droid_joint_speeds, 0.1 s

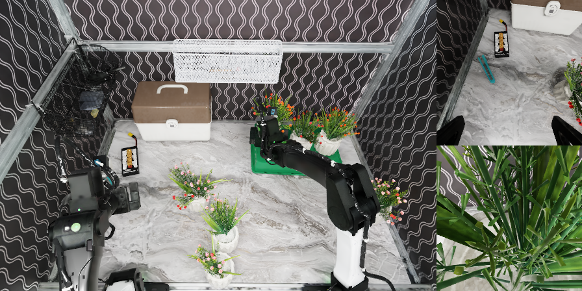R joints 26 116 87 -7 29 17, 538 -132 159, 84 -12 -53, -12 -99 3, 91. L joints 11 44 59 -61 1 0, 215 344 261, 70 13 -71, 18 -98 0, 100. Camera -129 61 894, 63 0 -77, 1 -100 1

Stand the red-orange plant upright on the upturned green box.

[-0.02, 0.24, -0.17, 0.38, 0.04, -0.01, 0.15, 0.00, 0.00, 0.00, 0.00, 0.00, 0.00, 0.00]
